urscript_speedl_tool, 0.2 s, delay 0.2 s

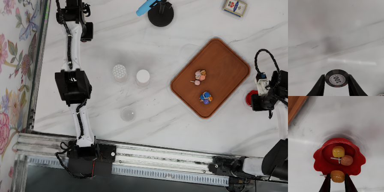R 482 1287 88, -1 100 -2, 100 1 7, 23. L -236 1278 366, 0 100 0, 100 0 1, 38. Camera 1333, 1 100 9, 100 -1 0

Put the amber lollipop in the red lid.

speedl(in_tool([0.008, 0.004, -0.002, -0.01, 0.01, 0.01]), a=5) # right
rq_move(158) # right
speedl(in_tool([0.000, 0.000, 0.000, 0.00, 0.00, 0.00]), a=5) # left
rq_move(179) # left
